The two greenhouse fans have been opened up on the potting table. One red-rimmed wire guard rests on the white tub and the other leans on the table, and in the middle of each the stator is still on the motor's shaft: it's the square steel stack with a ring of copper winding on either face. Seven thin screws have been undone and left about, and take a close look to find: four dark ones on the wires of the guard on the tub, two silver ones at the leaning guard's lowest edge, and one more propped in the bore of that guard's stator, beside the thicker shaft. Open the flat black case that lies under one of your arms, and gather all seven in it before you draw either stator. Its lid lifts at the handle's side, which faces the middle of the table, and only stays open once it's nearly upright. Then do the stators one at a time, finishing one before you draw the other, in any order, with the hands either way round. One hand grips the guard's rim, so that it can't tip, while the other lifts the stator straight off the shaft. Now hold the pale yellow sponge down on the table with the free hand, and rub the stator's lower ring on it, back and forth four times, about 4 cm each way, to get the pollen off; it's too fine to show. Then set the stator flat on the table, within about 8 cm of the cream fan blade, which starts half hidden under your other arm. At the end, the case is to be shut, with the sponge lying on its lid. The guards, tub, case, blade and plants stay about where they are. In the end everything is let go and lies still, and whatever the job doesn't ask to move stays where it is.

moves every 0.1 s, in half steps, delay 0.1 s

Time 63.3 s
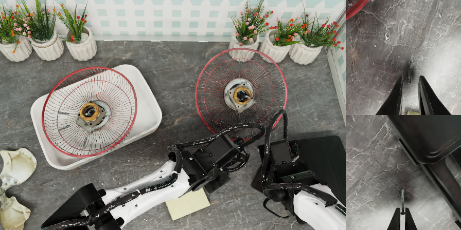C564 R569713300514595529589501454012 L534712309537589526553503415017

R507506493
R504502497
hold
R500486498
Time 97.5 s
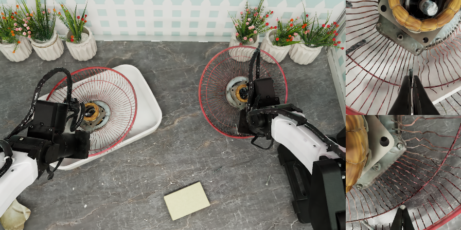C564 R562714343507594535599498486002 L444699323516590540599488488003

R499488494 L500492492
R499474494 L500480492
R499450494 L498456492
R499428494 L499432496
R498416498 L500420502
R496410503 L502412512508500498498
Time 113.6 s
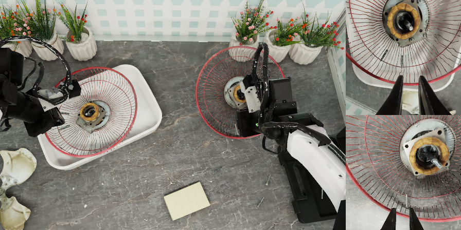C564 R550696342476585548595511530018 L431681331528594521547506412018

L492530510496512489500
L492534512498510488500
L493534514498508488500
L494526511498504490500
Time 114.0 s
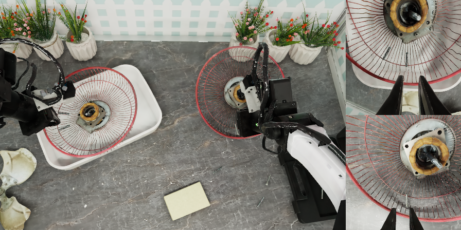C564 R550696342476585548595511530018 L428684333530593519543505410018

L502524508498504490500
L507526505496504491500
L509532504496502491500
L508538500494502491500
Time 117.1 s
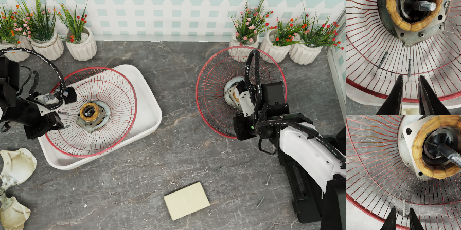C564 R550707342477587543594508534018 L427694334535592518542502409018

R504542501 L501548504
R505524503 L501534504
R504514501 L500524502
R504510499 L502518500
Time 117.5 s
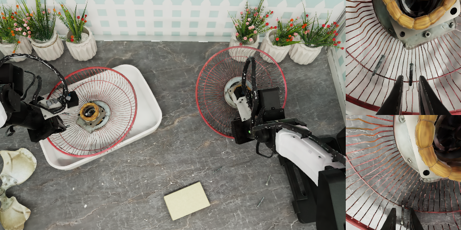C564 R550713342476587543593508535018 L427699334535592519543502410018

R505510495 L502516498
R505512493 L503516493
R505510493 L503514493
R501508494 L501510496
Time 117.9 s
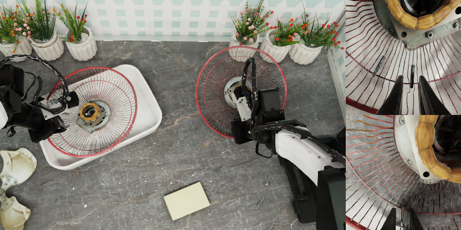C564 R550713343476586544593508536018 L427700334534592519543502410018

R501508494 L502504500
R503508493
R502508491
R502508491498500500483 L500502498500500500482
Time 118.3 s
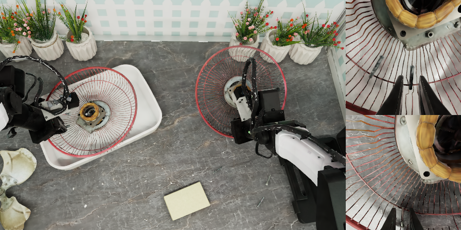C564 R550713343476586545593508536018 L427701334535592519544502410018

R502508491498500500482 L500502498500500500482
R503504493498500500494 L500502498500500500495
R503504493 L500500498
R503504493
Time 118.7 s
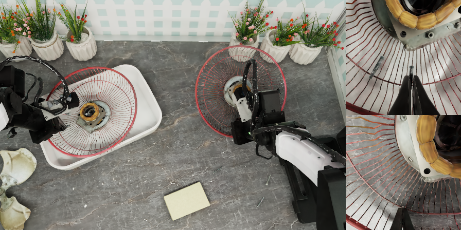C564 R550714343475586545593508536002 L428701334535592519544502410003

R503504493
R503490493 L500488498
R503476493 L500474498
R503454493 L500452498
R503430493 L500428500
R502418498 L499418504
R500412508 L498420502
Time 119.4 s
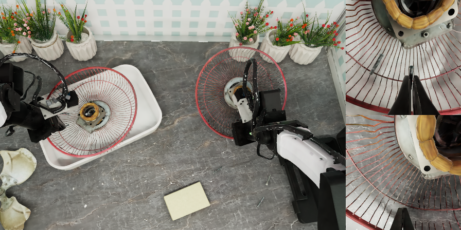C564 R550712340475588541593509536002 L428698334535592517544500410003

R499424516508500500499 L500438498
R498438521510500500499 L500452498
R498448521512500500499 L500458500
R496450523515500501499 L499460504507500503498
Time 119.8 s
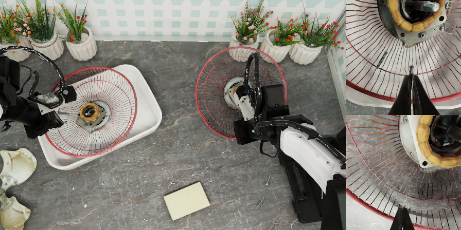C564 R551708339476589538593510535002 L428694334535592516544498410003

R497448527516500501499 L499460506509500502498
R496446529516502501499 L498460509509500502498
R497450527515502501499 L497464507509500502498
R498464523513502502499 L497474505506500501498
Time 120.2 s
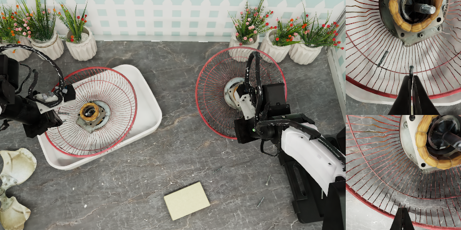C564 R550705340476588540593509536002 L428691334535592517545499410003

R500486510 L498486500
hold
R500504502
R500504502
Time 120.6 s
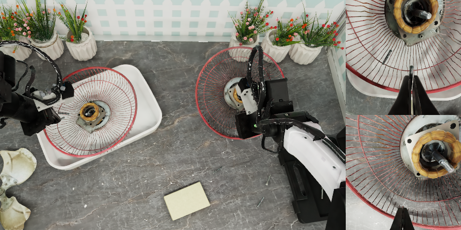C564 R550701342476587544593508536002 L427688334535592519545501410003

R500504500
R498506500
R500506500
R500506498
R501508496
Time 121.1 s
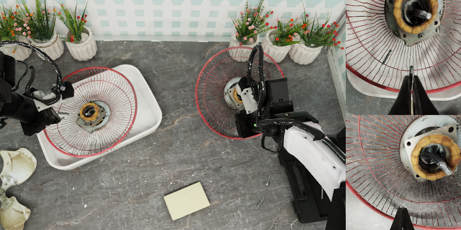C564 R550701343476586545593508536002 L427688334535592519545501410003

R501508496
R501508496
R501490496 L504488497
R501472496 L505474497
R511450486498502498499 L524462485500498502498
R520428480498506498499 L540456474501496504498
R538426464500514498499 L559464458497494505498
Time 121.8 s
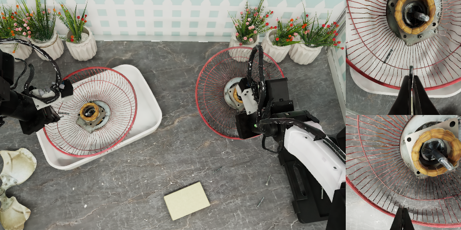C564 R551700341476587543593508535002 L428685334534592519545502411003

R554440455500520498499 L568474450495494505498
R564468441497522496499 L565492448493490505498
R568498430491524496499 L561500449493488505498
R565510428489524496499 L561500455495486507498
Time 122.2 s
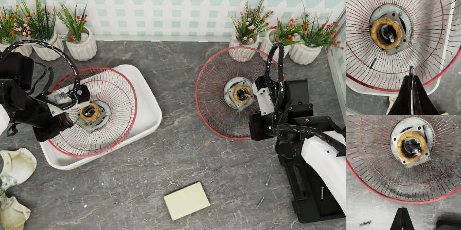C564 R558691335481586547596507526002 L440680326532593518544502410003

R564506432491524496499 L560496462497486507498
R565500436495524495499 L560494466499484506498
R565496436497524495499 L560498466499484506498
R565498436495524495499 L560500466501484506498
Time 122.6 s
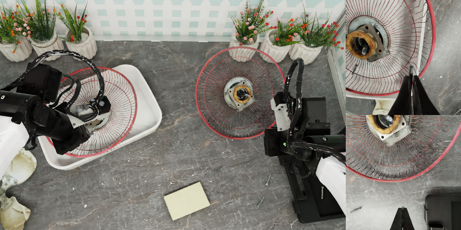C564 R568692325488588546599506514002 L451679319529594517546502411003

R565500436495524495499 L561500470501482506498
R563502435493524495499 L562500472503482505498
R562504433493524495499 L562500475503482504498
R562504433493524495499 L562502475505482503498
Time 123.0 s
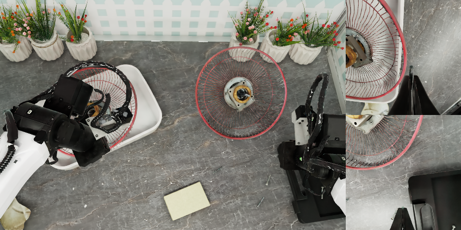C564 R578692316496588546600504501002 L463679312526595517548503412003

R562506431493522495499 L563504477505480503498
R562506431491522496499 L565504479507480503498
R560506431491522496499 L568504481507480503498
R558512431491518496499 L568506484508480500498
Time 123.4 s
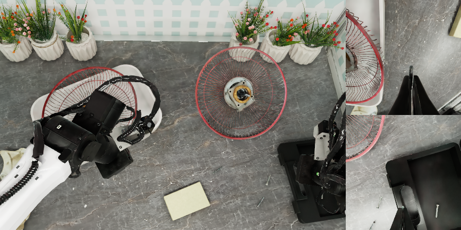C564 R589692306504589545599503487002 L475679306523595519551504414003

R556518432491516496499 L567508487508480500498
R551532437491512498499 L569510490508480500498
R546540446493510497499 L572514492506480501498
R537552460495504497499 L575516495506480501498
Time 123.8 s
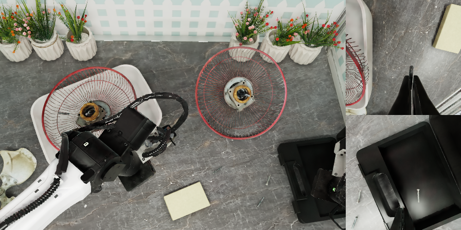C564 R599695296511590542596501474002 L486679301522595522555506416003

R532554475 L577514499508480498498
R525554491504494497499 L580512501509480496498
R524556499504494497499 L582512500511480496498
R519554504504492499499 L584512502511480494498
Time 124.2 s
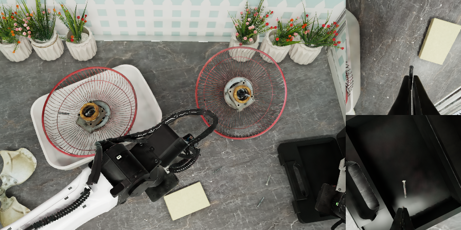C564 R604705290513592538595499469002 L498681296521595524558508419003

R518546507506492499499 L584514502511480494498
R513524512508492498499 L584514504511480492498
R505508513505492497499 L584514504513480491498
R501498514506492499517 L585516506513480491498
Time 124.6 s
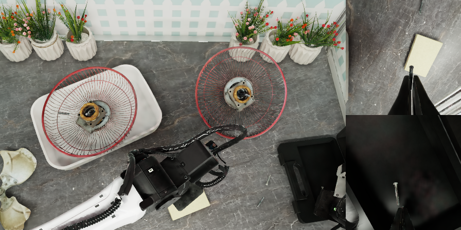C564 R606713289513592538595499470002 L511683293522594528562509422003

R498500509502494500517 L585518506513480491498
R497502505500496502513 L587520509510480490498
R496502503 L585522510510482488498
R496502501 L586524512510482488498
